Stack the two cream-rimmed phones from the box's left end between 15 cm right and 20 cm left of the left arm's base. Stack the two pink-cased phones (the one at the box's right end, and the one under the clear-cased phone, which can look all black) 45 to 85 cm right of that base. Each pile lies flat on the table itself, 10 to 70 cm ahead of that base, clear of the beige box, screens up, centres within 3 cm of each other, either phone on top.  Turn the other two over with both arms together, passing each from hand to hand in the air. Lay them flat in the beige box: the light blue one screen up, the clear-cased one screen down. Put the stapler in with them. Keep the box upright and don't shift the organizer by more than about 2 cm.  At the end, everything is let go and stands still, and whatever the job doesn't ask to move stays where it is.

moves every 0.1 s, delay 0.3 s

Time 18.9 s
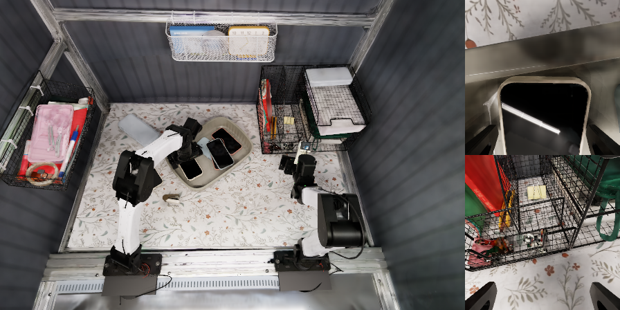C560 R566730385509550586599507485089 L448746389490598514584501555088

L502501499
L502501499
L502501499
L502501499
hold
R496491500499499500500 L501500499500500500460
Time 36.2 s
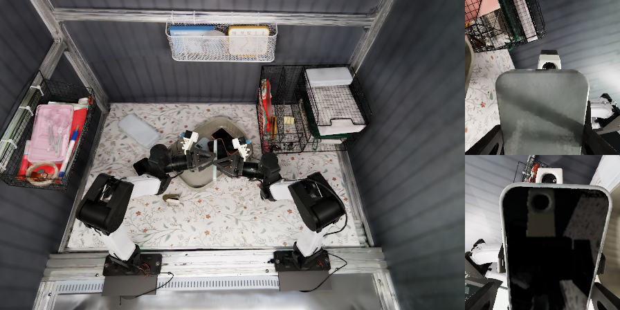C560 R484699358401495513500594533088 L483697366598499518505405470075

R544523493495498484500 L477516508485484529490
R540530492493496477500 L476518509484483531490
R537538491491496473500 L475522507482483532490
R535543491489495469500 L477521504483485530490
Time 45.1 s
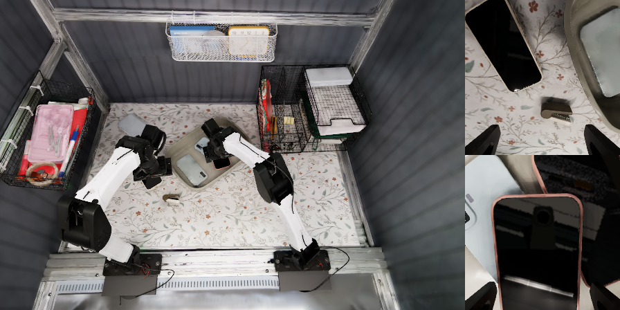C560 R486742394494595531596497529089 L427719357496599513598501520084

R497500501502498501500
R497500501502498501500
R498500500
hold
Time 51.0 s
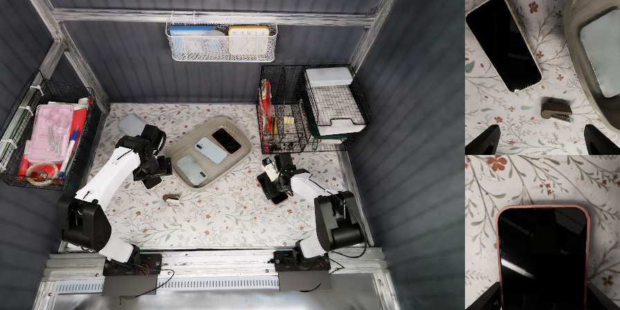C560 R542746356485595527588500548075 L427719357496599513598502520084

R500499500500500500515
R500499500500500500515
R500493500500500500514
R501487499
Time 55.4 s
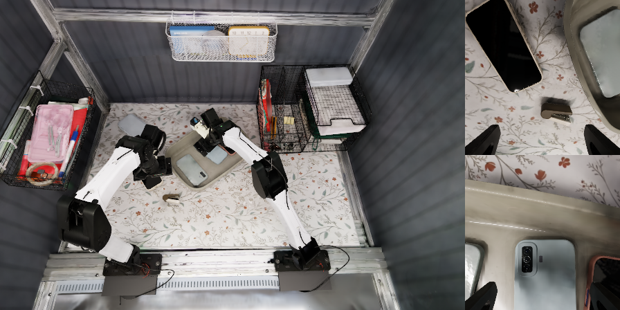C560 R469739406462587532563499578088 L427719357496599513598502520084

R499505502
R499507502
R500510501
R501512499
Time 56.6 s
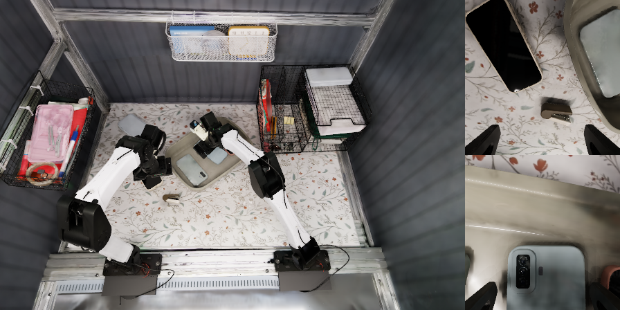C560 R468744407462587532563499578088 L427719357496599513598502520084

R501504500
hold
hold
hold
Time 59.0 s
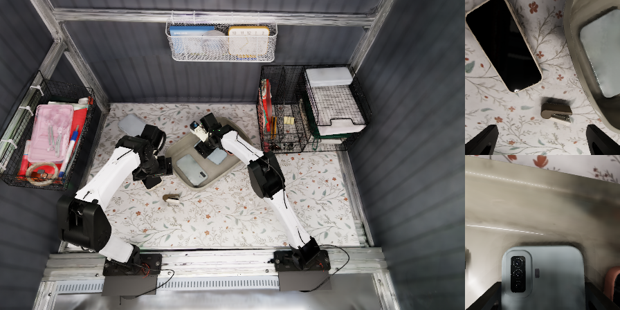C560 R468746407462587532563499578074 L427719357496599513598502520088

R501495499
R501488499
R502474498500500501490 L505498500502501494500
R504460497501500501490 L510495501503502489500
R505436494503500506490 L519491501507506478500
R506412491505501511490 L527486500510508469500
R508399484503504524490 L535482500513511462500
R505388482503507536490 L542479502515513458500
R503393484502510545490 L546479504516515456500
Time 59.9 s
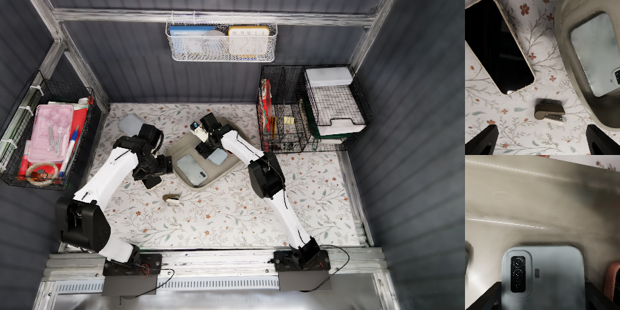C560 R470745404464588529563500578074 L429718358506599516598491520088

R499403489502512549490 L547477504516516455500
R495415490501511551490 L547473505518516454500
R492421487499510552490 L547469505519516453500
R493421483498509552490 L543467505520515456500
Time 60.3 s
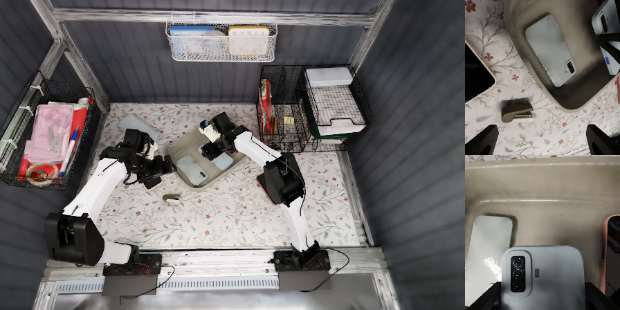C560 R476730393448582526568521571074 L438715358542588524588454511088

R495422477496508552490 L539465504519513459500
R497421474495507552490 L534464504518512463500
R498419473495507553490 L530464503517511465500
R500416474496507553490 L530465502517511467500
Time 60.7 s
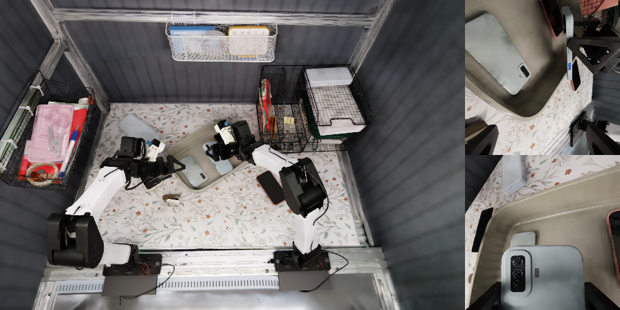C560 R480724387426559532565552556074 L450712359575561526564423497088

R502412474498507554490 L531467501516511468500
R502411476501506551490 L533469500515511470500
R502411476503505548490 L534469499515510472500
R500415481507503540490 L537468498516509476500
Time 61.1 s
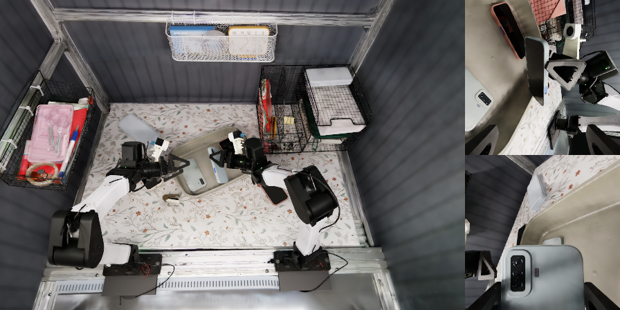C560 R483720378414533538546582535074 L457707361590533528537408486088

R502418489511504534490 L542468496516508478500
R503426498514504526490 L539471494514506483500
R503438500514504519490 L530474494512503489500
R502447501514503514490 L513476497511500493500
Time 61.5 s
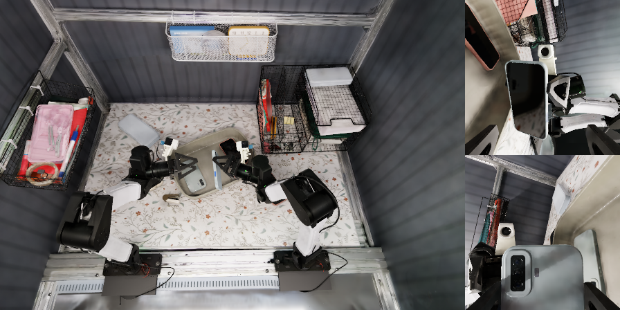C560 R483713369410509542519596520074 L468705363597510523515403480088

R502454500513502511490 L503481499509499495500
R502456500513501510490 L499487500507499497500
R501458500512501509490 L499490499506500498500
R501461499512501508490 L500492498506500498500
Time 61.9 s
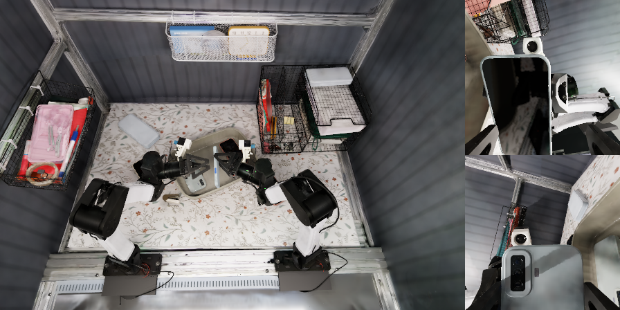C560 R484707369411498545509597521074 L478701361598499518504404474088

R501464499511501507490 L500492498506500498500
R501469499509501506490 L500493498505500499500
R500479500507501504490 L499496499
R499490501503500502490
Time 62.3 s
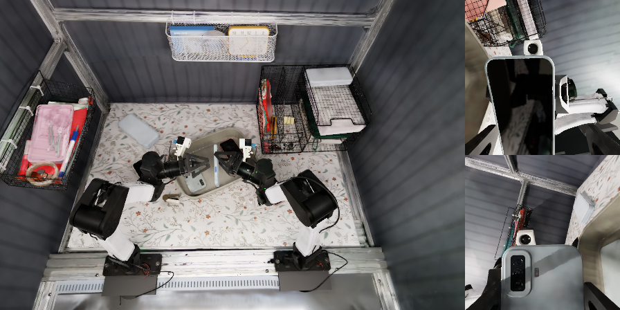C560 R484703369411493546505597525074 L478699361598497519503404471088

R499499502
R500504502
R500505501
R500505501
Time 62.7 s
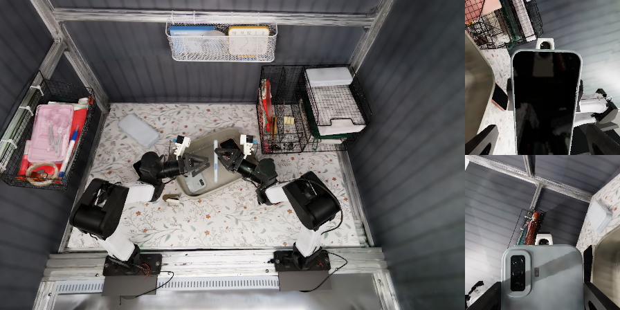C560 R484695369412485545500595533074 L478698361598496519502405469088

R500505501
R500505501
R500505501
R500505501
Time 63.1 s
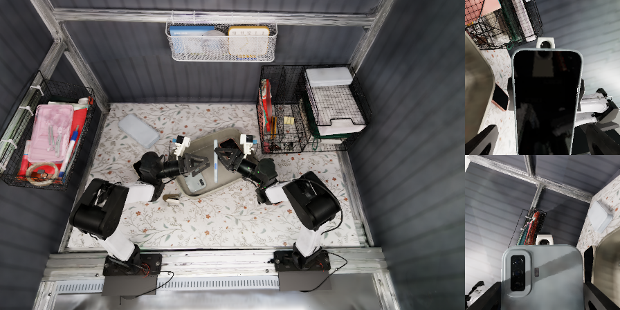C560 R484695369412484545500594533074 L478698361598496519502405468088

R500505501
R500504501
R500504500
R499503500
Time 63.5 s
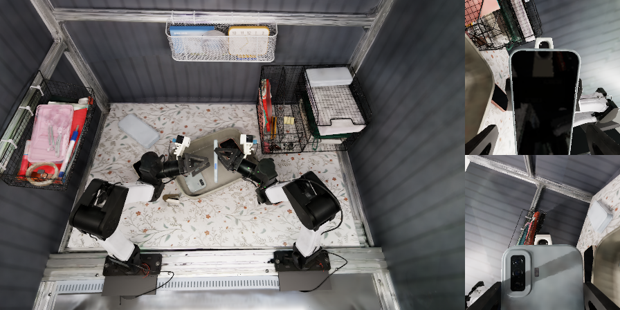C560 R484695369412485545500595533074 L478697361598496519502405467088

R499502500
hold
hold
hold
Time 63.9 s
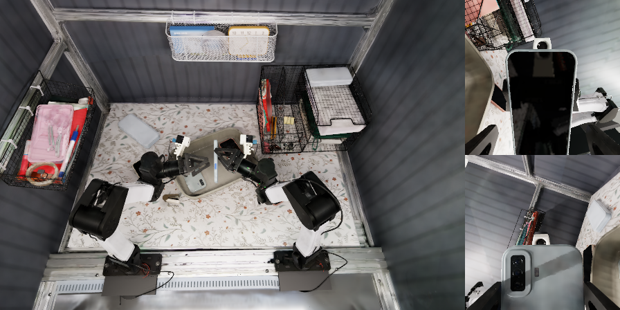C560 R484696369412485545501595532074 L478697361598496519502405468088

L505501500
L510500501501501500500
L514500501
L516500502
L515500505
L513501507
L511503508
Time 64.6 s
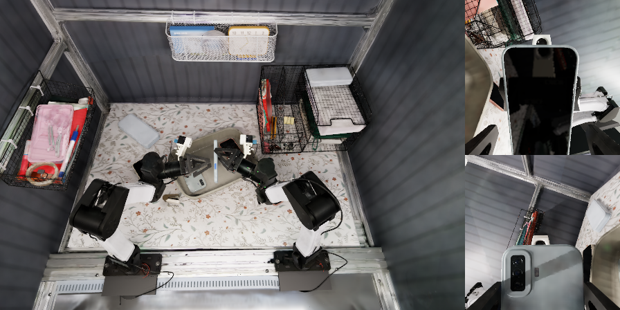C560 R484696369412486545501595532074 L480697360598496518502405467088

L510505507
L508505507
L507505506
L506504506
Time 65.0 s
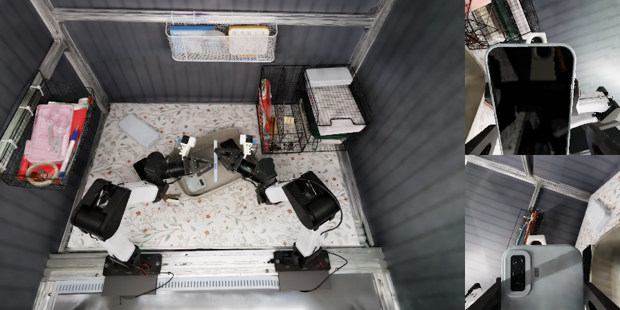C560 R484696370412486545501595531074 L483696360598495518502406466088

L506504505
L506504505
L506504505
R499499498 L505504504
R498498497 L504503502
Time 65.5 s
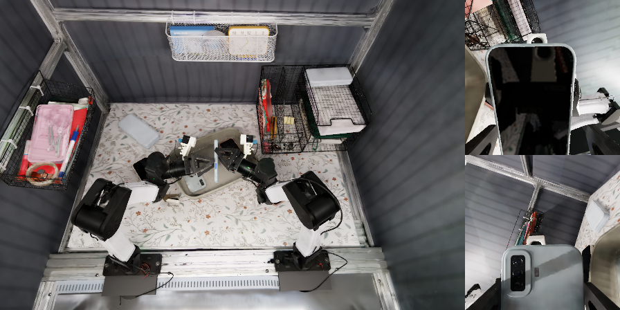C560 R484696370412486546501595531074 L483696360598495519502406466088

R497497495 L502502501
R497497495 L502501500
R497497495 L502501500
R497497495 L502501500499500500460
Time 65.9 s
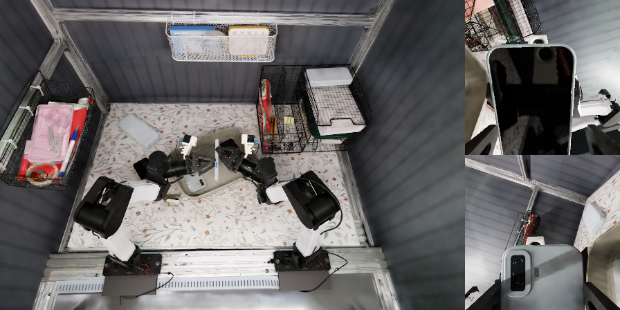C560 R485697371413487548502595530074 L484697361598496519502406467088

R497497495 L502501500499501500460
R497500496 L502498498501501499460
R497493493502498502490 L500502497498502500460
R496492493503497502490 L500505497497501501460
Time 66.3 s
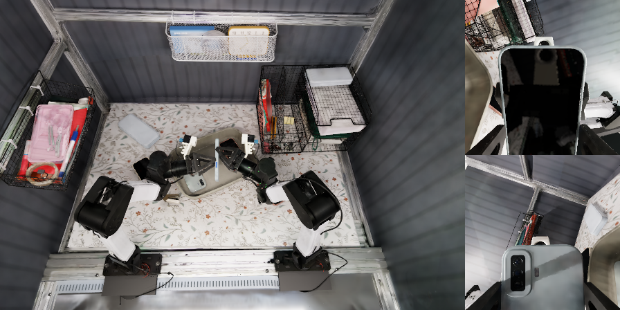C560 R485697371413487548503595531074 L484698362598496520503406467061

R496489492504497502490 L500511498494501502478
R496487490505496503490 L500516499491500503500
R497488492505497502490 L500514498492501503500
R497488492505497502490 L500514498492501503500
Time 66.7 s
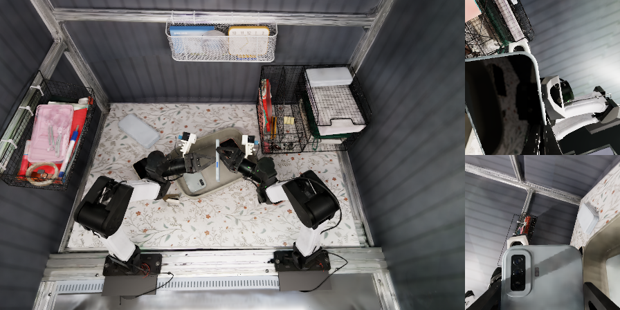C560 R486699372414490549504596527074 L484694362598492518500408460002

R497489492505497502490 L500514498493501503500
R497490493504498502490 L500512497494501502500
R498491495504498501490 L500509497495501501500
R498492496503499501490 L500508497496501501500
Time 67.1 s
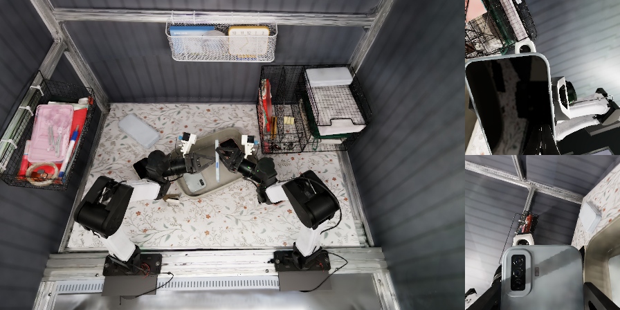C560 R485699372413489548503596528074 L484695362598493519501407462000

R498493496503499501490 L500508497496501501500
R498493496503499501490 L500508497496501501500
R498493496503499501490 L500508497496501501500
R498493496503499501490 L500508496496501501500
R498493496503499501490 L500508497496501501500
R498493496503499501490 L500508497496501501500
R498493496503499501490 L500508497496501501500
R498493496503499501490 L496508496496501501540
R498493496 L491508496496501501540
R499496497 L489506496497501501540
R501502501 L489500496500501500540
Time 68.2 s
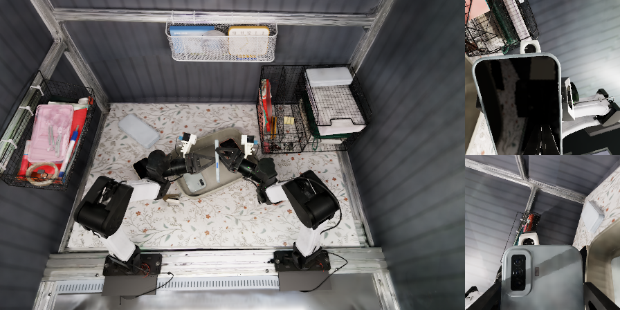C560 R485698371413487547502596529074 L484696362598494519502407464007

R502502503 L491498496501501499540
R504504506498503498490 L492493496503501498523
R505506508497504498490 L494491496504501498507
R505506508497504498490 L494491496504501498500
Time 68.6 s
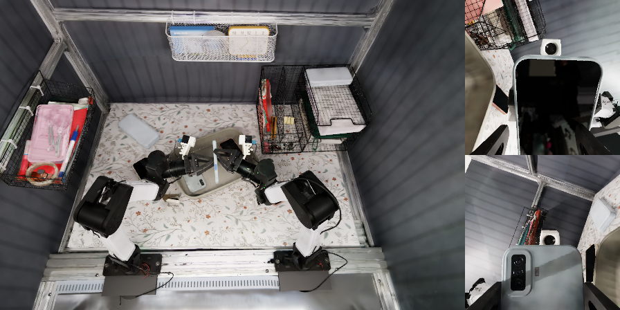C560 R483695368411483543498594533074 L482700362598498520504405470074

R505506508498504498490 L494491496504501498500
R505505507498503499490 L494491496504501498500
R505503506499503499490 L496491496504502498500
R504500505 L496491497504501498500
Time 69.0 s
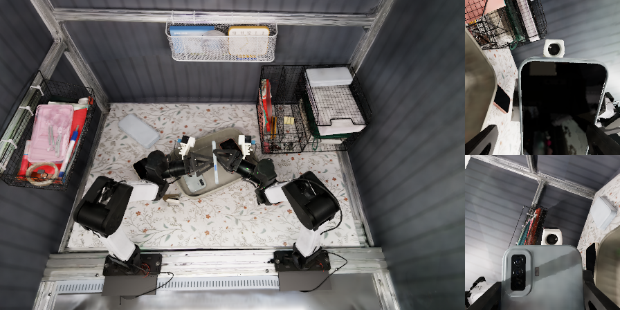C560 R483695368411484543499594533074 L482700362598498520504405471088

R503499504 L496492499503500499500
R503497503 L497494500
R502497502 L499496500
R501497500
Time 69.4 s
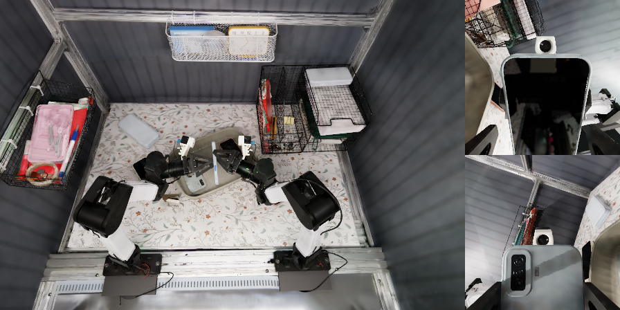C560 R483697368411487544501595531074 L481699361598496518502405469088

R501497500
R500497499 L500502501
R500497499
R500497499
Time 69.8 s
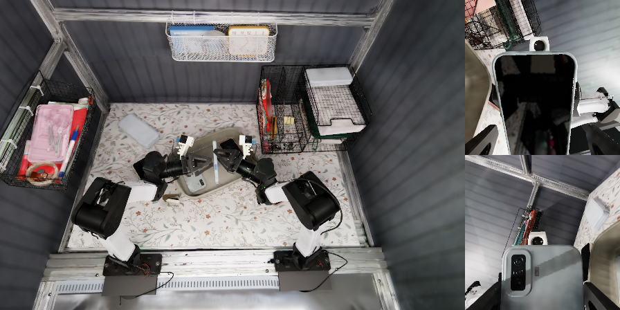C560 R483697369412487545502595531074 L481697361598495518502406467088

R500497499
R500498499
hold
hold
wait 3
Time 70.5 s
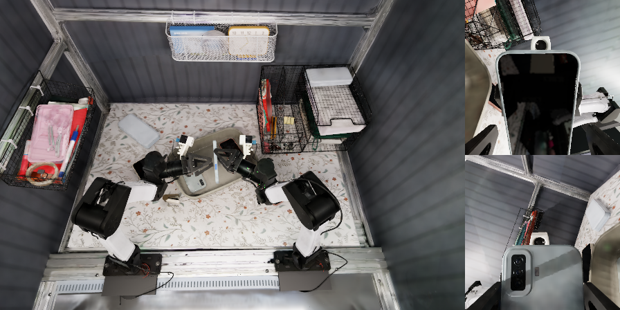C560 R484696369412486545501595532074 L481697361598496518502406467088

hold
L500502500500498499500
L500503499499496498500
L502503499499496498500
L504501501500497498500
L507498502
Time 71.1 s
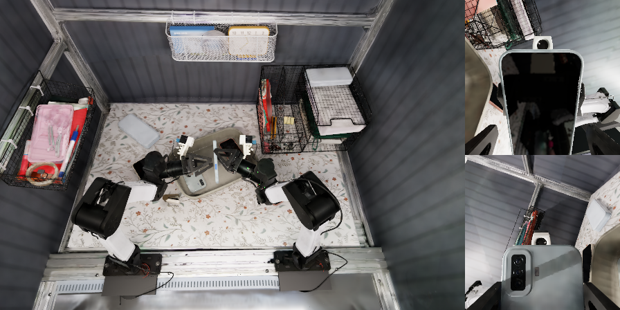C560 R484696369412486545501595532074 L481698361598496519502405468088

L508499501
L509499501
L509499501
L508499502
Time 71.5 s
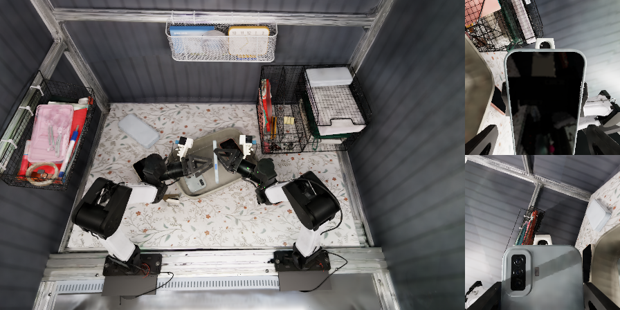C560 R484696369412486545501595532074 L481698361598495522503405468088

L507499502
L506499503
L505499503
L504499503
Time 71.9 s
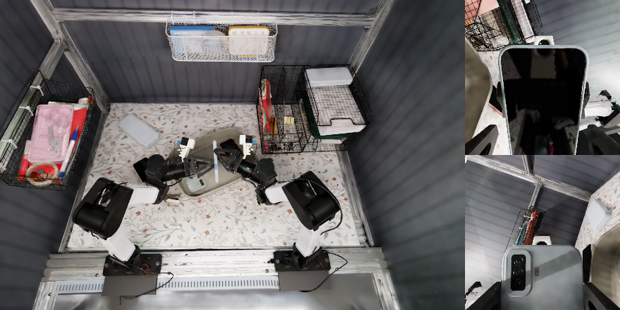C560 R484696369412486545501595532074 L483698360597495522503405468088

L504499503
L504499503
L504499503
L502498502
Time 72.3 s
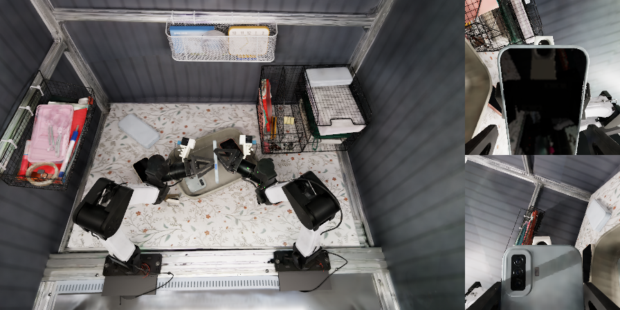C560 R484696369412486545501595532074 L483698360597495522503405468088

L501498501
hold
hold
hold
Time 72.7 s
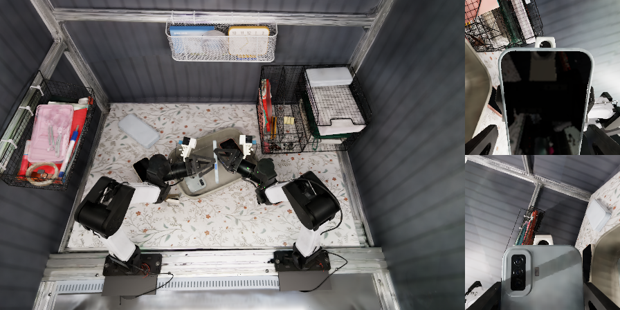C560 R484696369412486545501595532074 L484699361597495522502405468088

hold
hold
hold
L502501500
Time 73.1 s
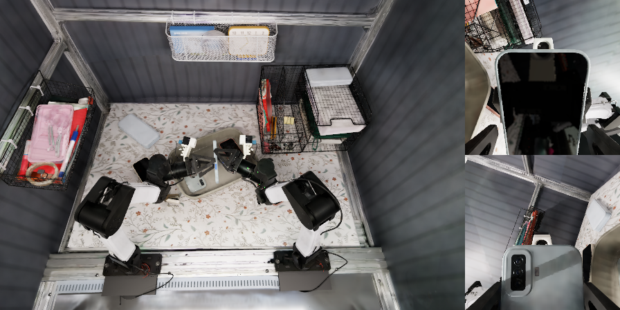C560 R484696369412486545501595532074 L484698361597494522502405468088

L504500500
L503500500
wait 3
L500501501499500501460
L500501501499500501460
